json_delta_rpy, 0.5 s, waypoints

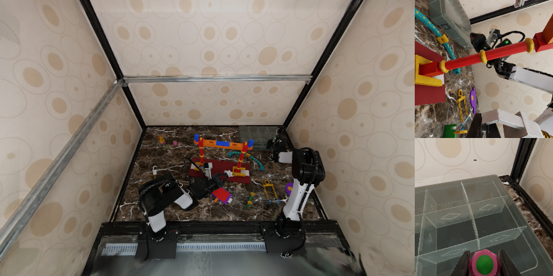R 528 -408 82, 85 -29 -44, -32 -95 0, 27. L 239 -42 153, 55 -84 -5, -21 -19 96, 4. Camera -126 71 897, 65 -2 -76, -2 -100 0

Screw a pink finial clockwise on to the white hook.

{"right": {"position": {"x": -61.0, "y": 76.0, "z": 88.0}, "rotation": {"roll": 5.6, "pitch": -4.1, "yaw": 5.4}, "grip": 0.14}, "left": {"position": {"x": 53.8, "y": 72.4, "z": 4.9}, "rotation": {"roll": -22.6, "pitch": 25.1, "yaw": 23.9}, "grip": 0.00}}
